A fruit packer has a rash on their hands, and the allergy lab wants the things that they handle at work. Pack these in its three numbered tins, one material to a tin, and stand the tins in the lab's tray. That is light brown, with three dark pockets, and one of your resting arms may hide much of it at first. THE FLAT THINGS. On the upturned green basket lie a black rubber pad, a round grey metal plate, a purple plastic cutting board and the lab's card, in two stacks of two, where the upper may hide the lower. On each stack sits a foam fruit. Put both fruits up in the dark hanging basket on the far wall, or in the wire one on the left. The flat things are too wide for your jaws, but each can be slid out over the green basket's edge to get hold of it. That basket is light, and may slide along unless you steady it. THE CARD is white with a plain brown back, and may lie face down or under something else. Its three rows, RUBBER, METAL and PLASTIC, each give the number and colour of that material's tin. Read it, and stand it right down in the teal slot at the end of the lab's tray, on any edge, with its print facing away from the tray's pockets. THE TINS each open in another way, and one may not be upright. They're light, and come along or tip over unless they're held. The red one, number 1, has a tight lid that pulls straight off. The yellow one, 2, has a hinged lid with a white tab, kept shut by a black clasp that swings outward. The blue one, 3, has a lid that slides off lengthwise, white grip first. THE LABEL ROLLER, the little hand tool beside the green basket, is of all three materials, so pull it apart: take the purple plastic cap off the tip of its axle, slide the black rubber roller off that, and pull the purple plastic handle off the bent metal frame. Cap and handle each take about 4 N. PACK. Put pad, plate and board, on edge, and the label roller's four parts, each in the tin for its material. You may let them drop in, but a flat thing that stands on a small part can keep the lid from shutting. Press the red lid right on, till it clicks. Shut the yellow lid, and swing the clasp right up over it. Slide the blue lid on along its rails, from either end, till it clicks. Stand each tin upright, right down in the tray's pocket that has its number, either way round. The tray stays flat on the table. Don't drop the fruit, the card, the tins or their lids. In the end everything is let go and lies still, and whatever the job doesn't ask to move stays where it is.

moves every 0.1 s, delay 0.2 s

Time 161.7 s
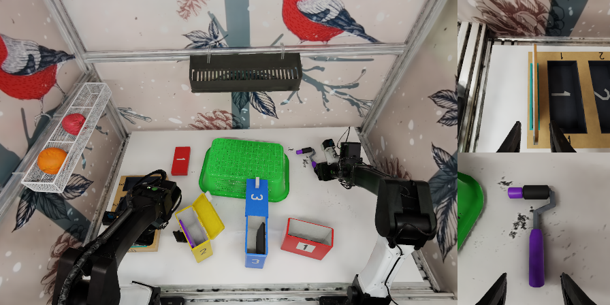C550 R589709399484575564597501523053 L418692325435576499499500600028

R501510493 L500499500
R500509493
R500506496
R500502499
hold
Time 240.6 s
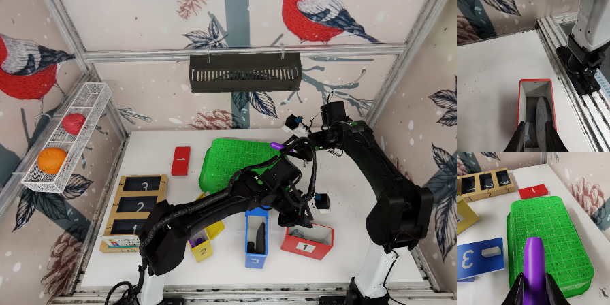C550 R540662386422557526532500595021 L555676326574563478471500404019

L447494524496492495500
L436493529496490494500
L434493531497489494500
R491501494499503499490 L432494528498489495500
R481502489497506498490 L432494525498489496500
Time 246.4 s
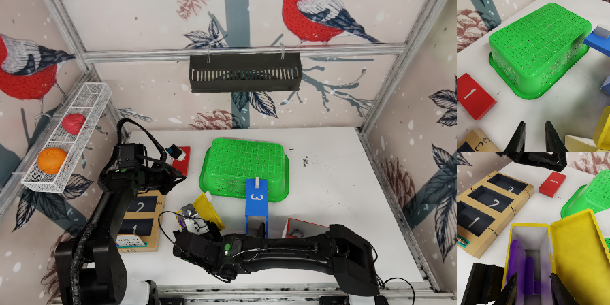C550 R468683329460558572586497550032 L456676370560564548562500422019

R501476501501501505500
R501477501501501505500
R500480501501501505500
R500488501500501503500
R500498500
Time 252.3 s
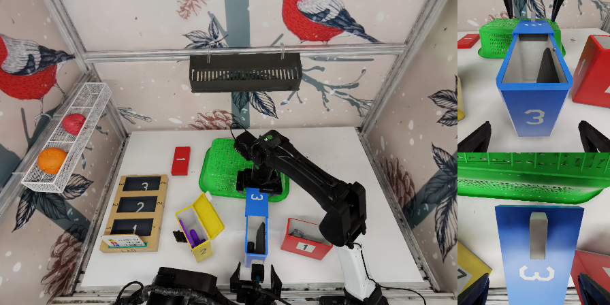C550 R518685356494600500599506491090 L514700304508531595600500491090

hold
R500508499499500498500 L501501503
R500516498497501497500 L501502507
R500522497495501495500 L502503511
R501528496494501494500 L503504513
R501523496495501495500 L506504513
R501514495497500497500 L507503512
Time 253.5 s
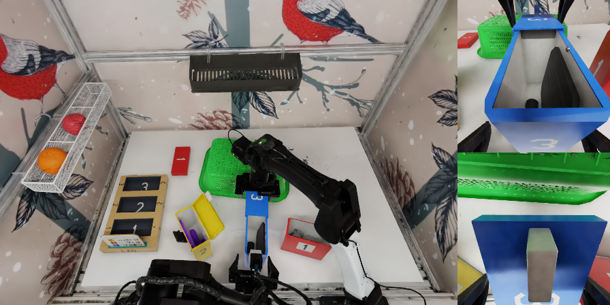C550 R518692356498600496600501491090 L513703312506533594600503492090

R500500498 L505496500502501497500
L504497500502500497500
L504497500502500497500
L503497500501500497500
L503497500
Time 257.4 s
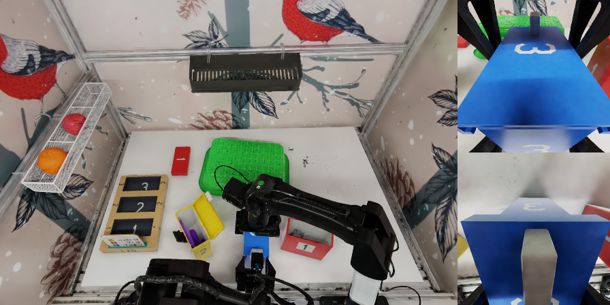C550 R516692326501600501600499491075 L515702312508532594600500492062

R500501491
R500501491
R500501491
R500501492
R500501493
R500501494
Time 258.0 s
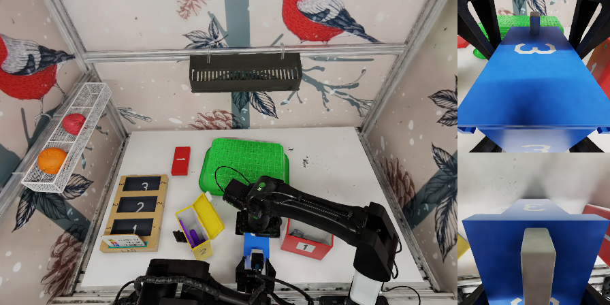C550 R516692325500600503600500490075 L515702312509532594600500491062

R500501494
R500501494
R500501494
R500501494
R500501494
R500501494
R500501494
R500501494
R500501494497499500517
R500501494497499500517
R500501494497499500515
R501499506
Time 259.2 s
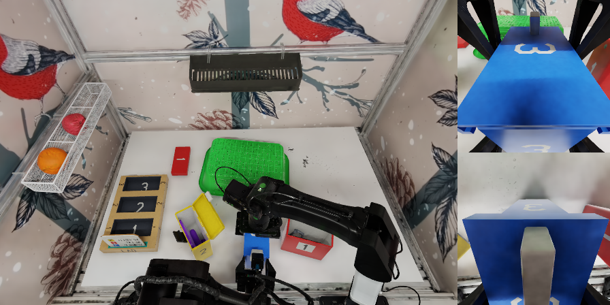C550 R515693322500600499600500491089 L514702312508532595600500492062

R502499514504501500500 L502500496
R501499514504501500500 L502500496
R501487513504501500500 L502500497500501500529
R500476511504500500500 L501500498501501500529
R502463509505498503500 L501498491500501500525
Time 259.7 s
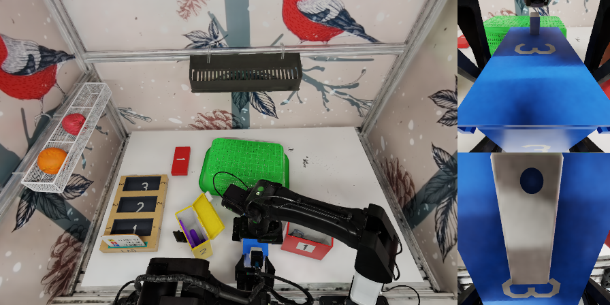C550 R516693320500600497600500492090 L514702313507532595600500493063

R507457508506496504500 L499500484
R531461514512491508500 L497498475
R548463521518487513500 L493498470497499501500
R567474529527483513500 L491488464488500504500
R569483536534481511500 L488478460479500506500
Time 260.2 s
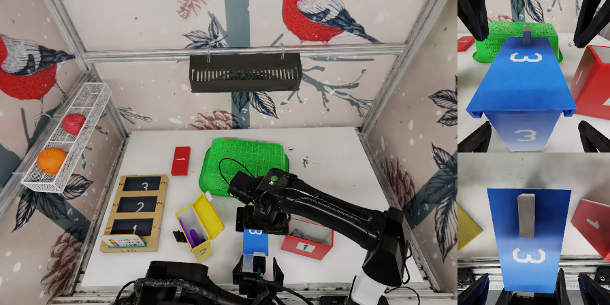C550 R520680324492600504600508494090 L517697308511529595599496490089

R566492541538479505500 L487462464469500507500
R562494546540479500500 L487448468462501506500
R553491546537481495500 L487453487460502509500
R546487543535483492500 L486466501461504514500
R530486536529484491500 L486496526467504517500
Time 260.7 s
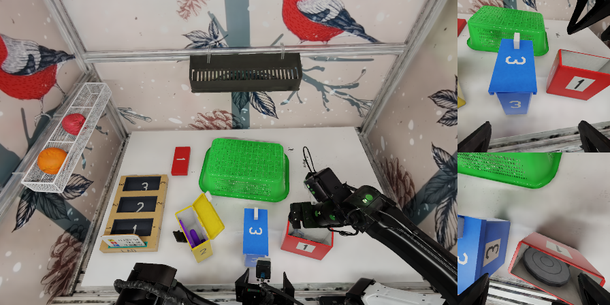C550 R557676333480589541598515513090 L520674294520555581598485487089

R519487529523486492500 L489516539471505517500
R505489522516488495500 L492534540479505514500
R497491517511491497500 L501539535486506509500
R493493513507493499500 L506541523493506505500
R493495511505495500500 L510539517497505502500
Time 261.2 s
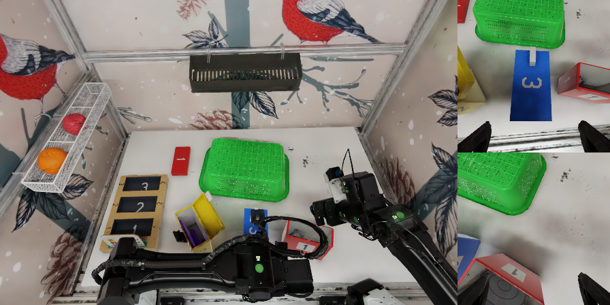C550 R568673340484580558597502525090 L514671312507575566600496494089

R493495510505497501500 L512534513500503499500
R494495510504497501500 L511531514502501499500
R494497509503498501500 L510524510
R496499506 L509519505
R497499504 L507516501
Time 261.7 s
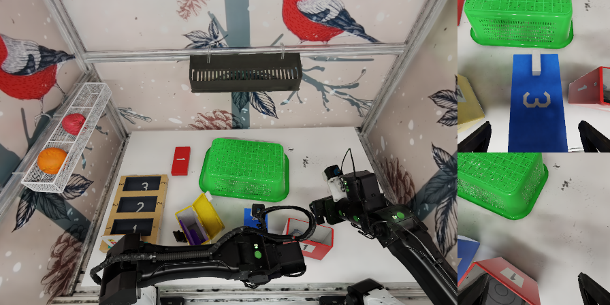C550 R567672342482577561596500529090 L514680320506573568600500492089

L505517500
L503518499497500501500
L503518499497500501500
L502516499497500501500
L502510498497500500500
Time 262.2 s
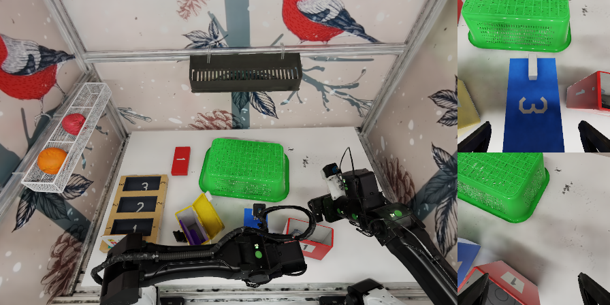C550 R567672343481577561596500529090 L515681320506572569600500491089

L502505498497500499500
L501503498
L500502498
hold
hold
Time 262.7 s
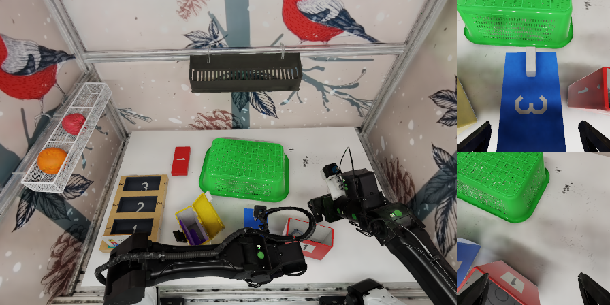C550 R567672343481577561596500529090 L516684320506574567600499492089

hold
hold
L500504505
L500509510
L499513516
L500515518
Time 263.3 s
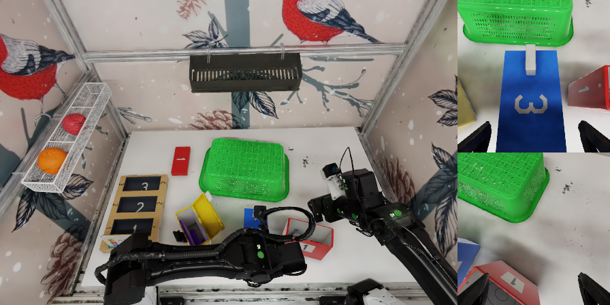C550 R567672343481577561596500529090 L515686321505575566600500492089

L503514517
L505512515
L506507510
L506503505
L505500502
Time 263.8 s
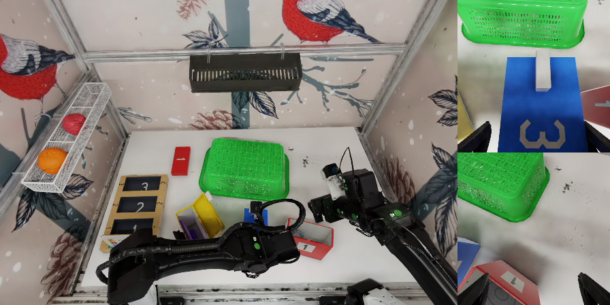C550 R567672343481577561596500529090 L514692327504575566600501493089

L504499501
L503499501
L502499501
hold
hold
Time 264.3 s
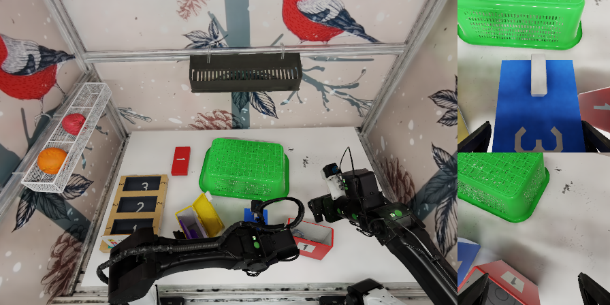C550 R567672343481577561596500529090 L515692328505575566600500492089

hold
hold
L501500500500499500460
L501499500500499500460
L500499500500499500460
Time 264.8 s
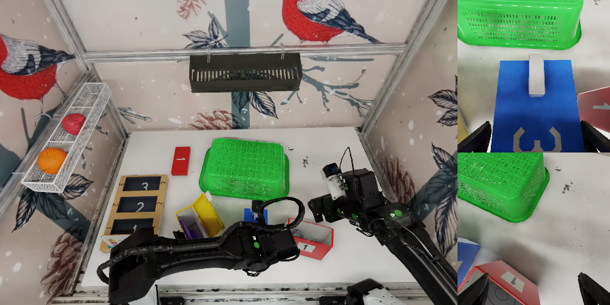C550 R567672343481577561596500529090 L515692328506575566600500491075

L500499500500499500460
L501499500500499500460
hold
hold
L500490500
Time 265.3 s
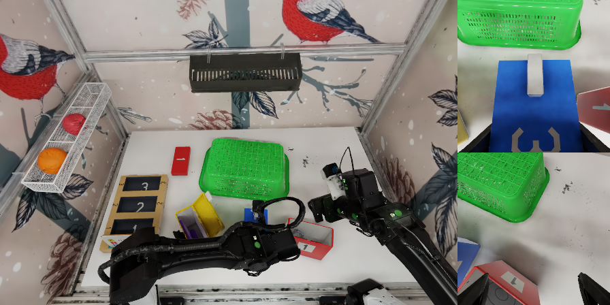C550 R567672343481577561596500529090 L515692328505575566600500492075

L500481500
L500466500
L499453501
L498430505504500496490
L495413508505499495490
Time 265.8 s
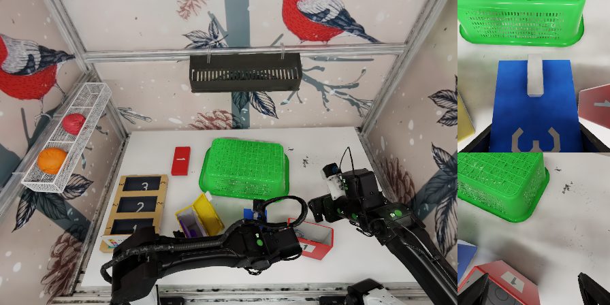C550 R567672343481577561596500529090 L515688327502577563600504492075

L487402512506499494490
L477398516506499495490
L466407520505498497490
L458415521505498498490
L451426527505497499490
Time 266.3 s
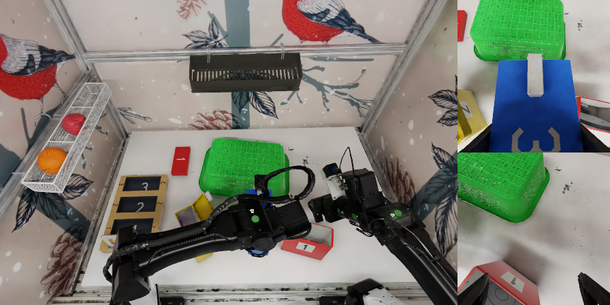C550 R567672343481577561596500529090 L515657332507576565600496494075

L446435531505497499490
L439446538505495498490
L435454542505493497490
L432466544506490496490
L431470543508489494490
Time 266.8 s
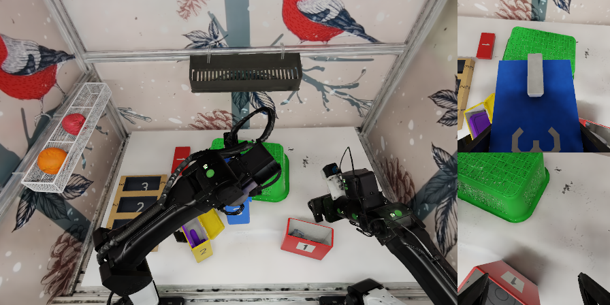C550 R567672343481577561596500529090 L494638347500576565600495506075

L432477541509487492490
L435484542511485492490
L439492542512483493490
L442496544513481494490
L442500543514477494490
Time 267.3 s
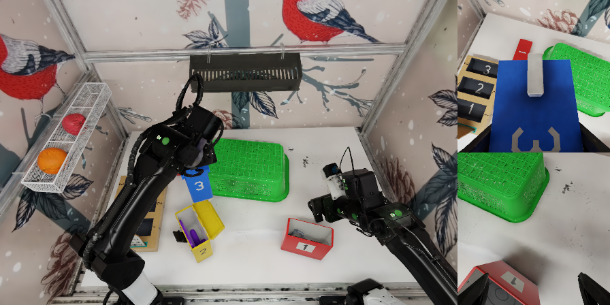C550 R567672343481577561596500529090 L466640363484578560595496530075

L440500543515474495490
L438508542515469498490
L435515541514464500490
L432521535514458502490
L428522529514453504490
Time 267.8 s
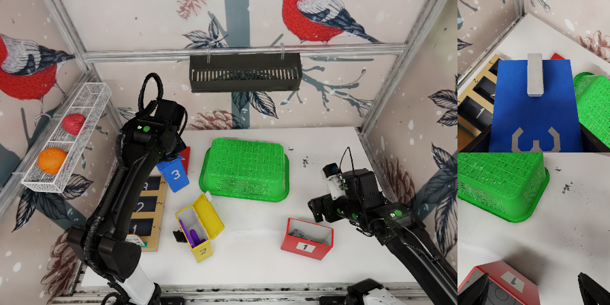C550 R567672343481577561596500529090 L440650376466579551579495561075

L429521518515448507490
L431520509515446510490
L445512502515452511490
L457506495515459512490
L471498492513470512490
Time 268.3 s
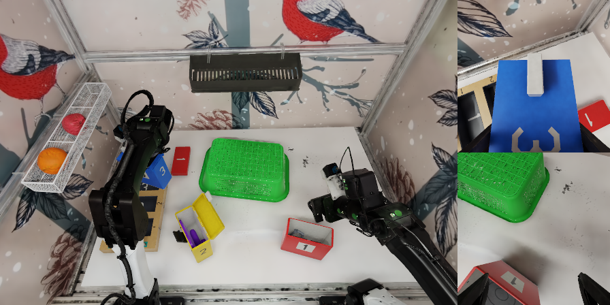C550 R567672343481577561596500529090 L414673385439577518526498596075

L480495492511479511490
L485491495509487510490
L487489497508492510490
L488487497506495510490
L488486497504497509490
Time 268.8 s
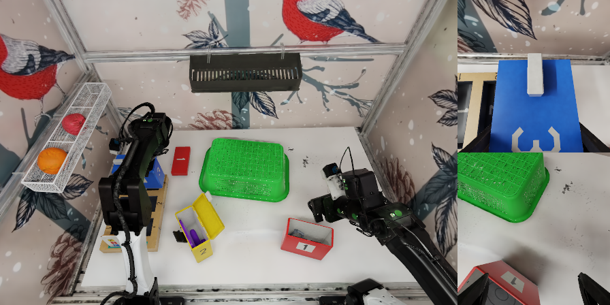C550 R567672343481577561596500529090 L409680384433574507501491600075

L489483498504498509490
L489483498504498509490
L489483498503499509490
L489483498503499509490
L490483497503499508490
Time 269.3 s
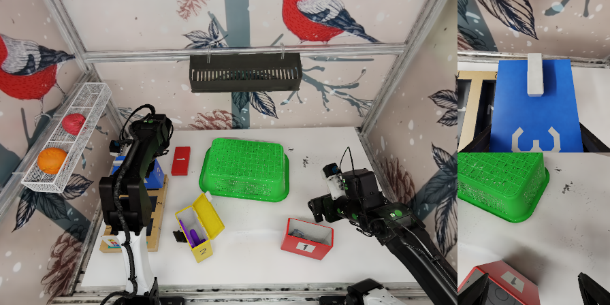C550 R567672343481577561596500529090 L409681384432573507499490599075

L492484498503499507490
L494485498503499505490
L496487498503500503490
L498489498
L499491499
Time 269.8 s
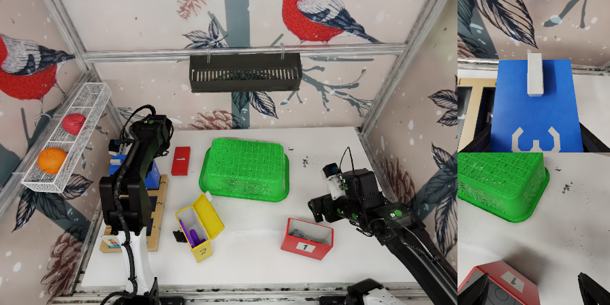C550 R567672343481577561596500529090 L407680384428569507499489599075

L500495500
hold
L501502501
L501502501
L501502501
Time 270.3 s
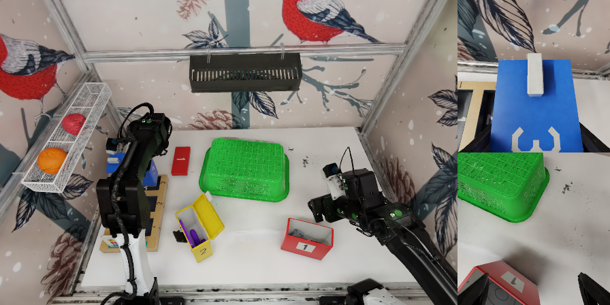C550 R567672343481577561596500529090 L406676383427567509499487599075

L501502501
L501502501
L501502501
L501502501
L501502501
L501502501
L501505501
L501508501
L501510501
L501512500
L501511499
L501508499
L501508499
L501510499
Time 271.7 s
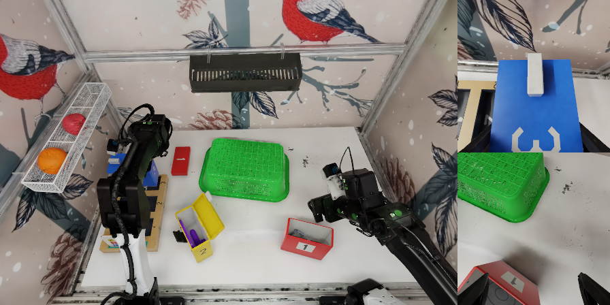C550 R567672343481577561596500529090 L406678384427567509499486599075

L501512499
L501512498
L502510498
L502509497
L502507495
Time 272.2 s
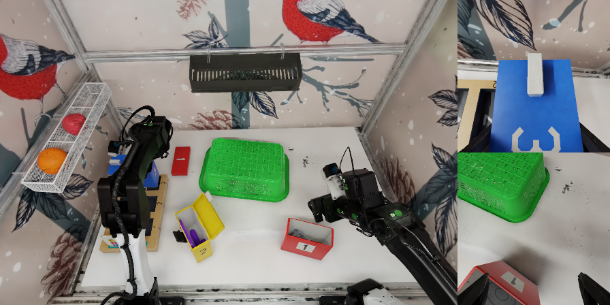C550 R567672343481577561596500529090 L406681384427567509500486599075

L503506494
L504504494
L505501494
L506499496
L508499496
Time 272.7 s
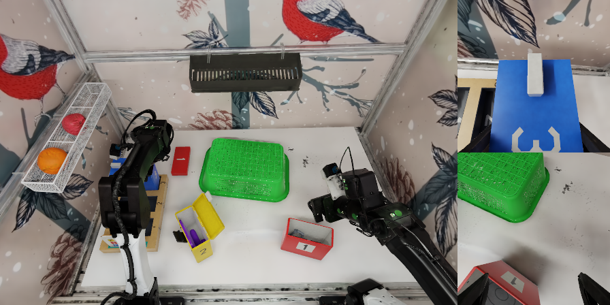C550 R567672343481577561596500529090 L406684383427567508500488599075

L508500497
L508502497500500499490
L506504498498500498490
L503506500497500497490
L501509501496499496490
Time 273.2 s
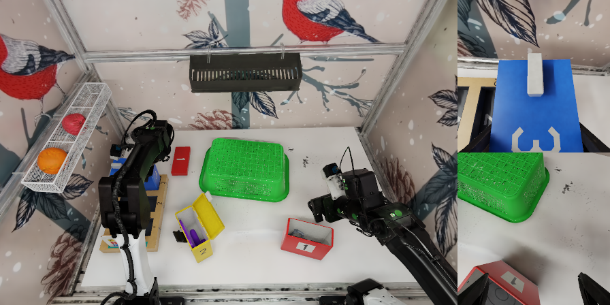C550 R567672343481577561596500529090 L407684383427567508500488599075

L500511504495500496490
L499515505494500495490
L498519505492500495490
L500519503493500495490
L501518502495500496490
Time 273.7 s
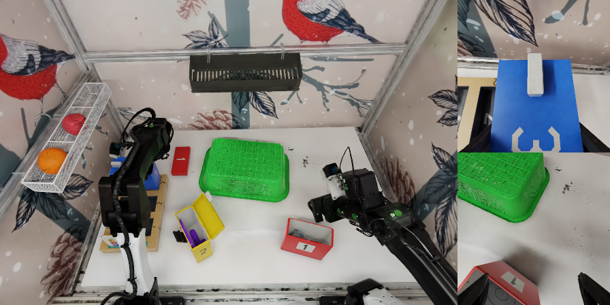C550 R567672343481577561596500529090 L406683384428569507500490599075

L502518501496500497490
L503518502496500497490
L503517502497500497490
L503516501497500498490
L503513501498499498490
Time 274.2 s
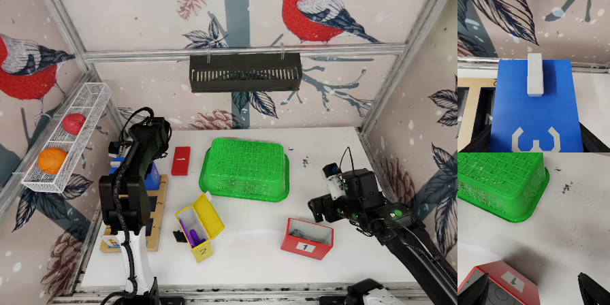C550 R567672343481577561596500529090 L406684384429570505500492600075

L502508500
L502505499
L502502499
L502500499
L502500499
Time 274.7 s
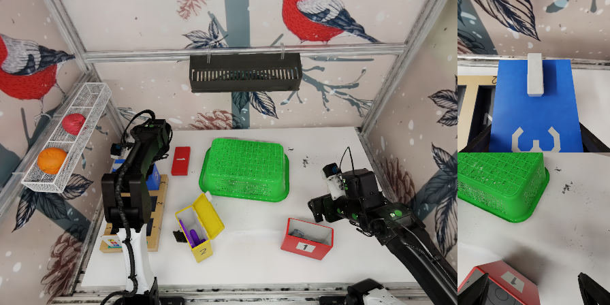C550 R567672343481577561596500529090 L406688385430571504499494600075

L502500499
L502500499
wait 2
R489499496502499502500 L500502501498500498490
R478498493504498503500 L499505502497500497490
R456497485507496506500 L499507504496500497490
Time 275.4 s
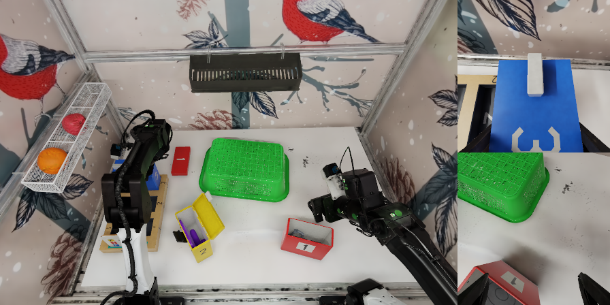C550 R566672343481577561596500530090 L406688384430571503499494600075

R443497480509496508500 L500509504496501496490
R434504475510497511500 L500509504495501496490
R433507476512500512500 L500509504496501496490
R434514478513503514500 L501506503497501497490
R434516480515505515500 L501505502498502498490
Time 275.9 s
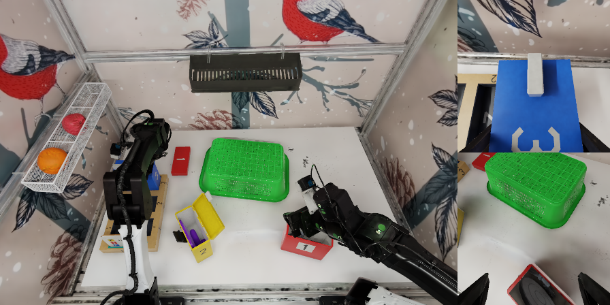C550 R540672331462569562588505547090 L405690386432574500498499600075

R435521482517507516500 L502503502498502499514
R434522482518507517500 L502503502499502499513
R435522484520507518500 L509495502501501499512
R434521484521507519500 L516490500501501499500
R434520485523508519500 L522481499503502499500
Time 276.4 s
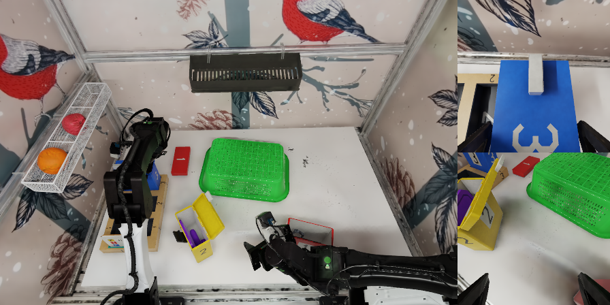C550 R513685319453557568584505554090 L405689386433574500498498600086

R433518485523508519500 L528476497504502500500
R439510490523508518500 L536478487502510495500
R441498495522507518500 L541477479501517490500
R456485504518507516500 L553476468499526484486
R470483509514507512500 L564476466498533480486
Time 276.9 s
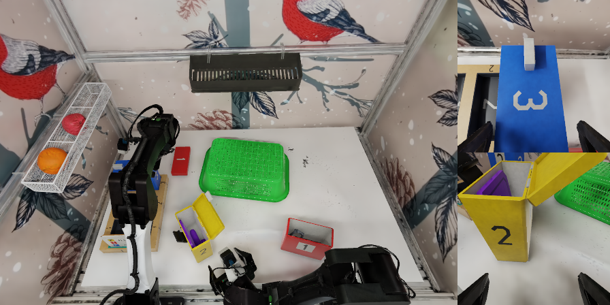C550 R486704311450534579584498554090 L415684386434575506503495600086

R487484508509506507500 L574482466495538478472
R497489506506504504500 L579488466493540477479
R503495504504503501500 L580492465490540478473
R505500504503503499500 L580493462488540478483
R505503503502503498500 L580493458485539479471
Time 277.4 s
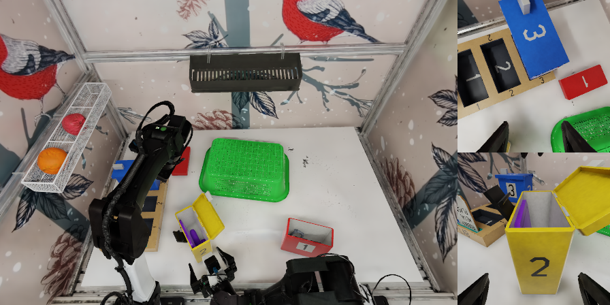C550 R474699311449516584586504551090 L443671371464589528545490589045

R505505503502502497500 L579493454484538480479
R505505502502502497500 L578493453483535481473
R504504502 L577493452483532481483
R503503501 L567503455483525483500
R502502501 L558515459483520486500
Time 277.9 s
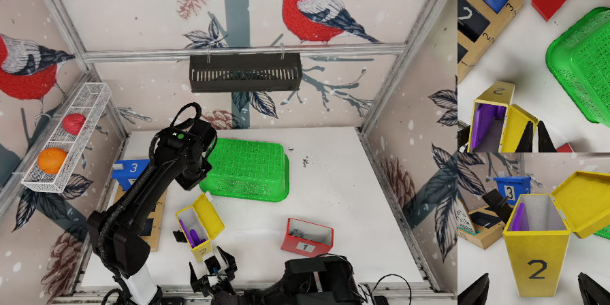C550 R475700312451515586587501550090 L473667355498598521578488562000

R502502500 L539526471485513491500
R501502500 L525531481488508494500
R501503500 L514525491492505496500
R501502500 L510517497495503497500
R501502499 L508510500498503497500
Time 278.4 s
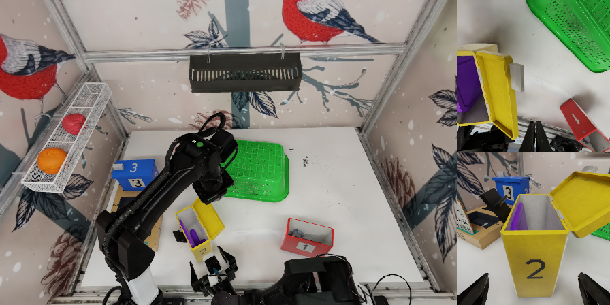C550 R475700312451515586587501549090 L487671344511599506585487551000

L506509500498503498500
L505509500498503499500
L504509499498503499500
L503509499498502499500
L502507500
